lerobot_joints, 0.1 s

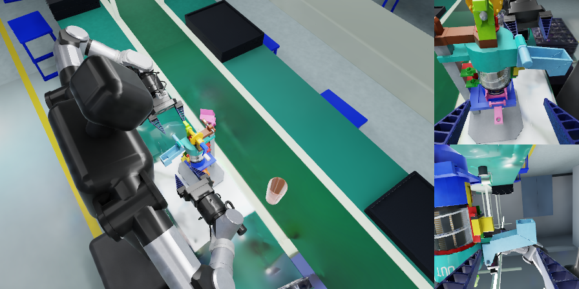R joints -15 -70 51 -111 -157 46 -30, 192 -53 241, -2 98 -22, -100 0 7, 66. L joints -21 89 -43 -113 -23 -48 21, 258 136 276, -1 -92 -38, -100 2 -2, 90. Camera 26 -536 1228, 29 45 -84, 83 -55 0
{"right_j1.pos": -14.7, "right_j2.pos": -69.7, "right_j3.pos": 50.7, "right_j4.pos": -110.8, "right_j5.pos": -156.7, "right_j6.pos": 46.3, "right_j7.pos": -30.3, "right_grip.pos": 64, "left_j1.pos": -20.9, "left_j2.pos": 89.3, "left_j3.pos": -43.2, "left_j4.pos": -113.2, "left_j5.pos": -22.6, "left_j6.pos": -48.2, "left_j7.pos": 20.5, "left_grip.pos": 87}

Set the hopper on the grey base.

{"right_j1.pos": -13.8, "right_j2.pos": -68.9, "right_j3.pos": 49.2, "right_j4.pos": -105.9, "right_j5.pos": -159.4, "right_j6.pos": 49.4, "right_j7.pos": -30.6, "right_grip.pos": 64, "left_j1.pos": -27.6, "left_j2.pos": 85.3, "left_j3.pos": -46.1, "left_j4.pos": -107.9, "left_j5.pos": -28.8, "left_j6.pos": -50.5, "left_j7.pos": 16.8, "left_grip.pos": 88}
